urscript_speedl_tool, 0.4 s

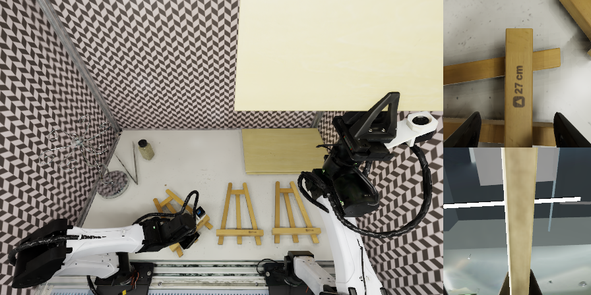R 246 192 250, 1 -100 5, 0 5 100, 9. L -123 835 262, 37 83 42, 67 7 -74, 58. Camera 881, -1 78 63, 100 1 0

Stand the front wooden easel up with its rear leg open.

speedl(in_tool([0.000, 0.000, 0.000, 0.00, 0.00, 0.00]), a=5) # right
rq_move(255) # right
speedl(in_tool([-0.023, -0.002, 0.023, 0.01, -0.06, 0.01]), a=5) # left
rq_move(95) # left
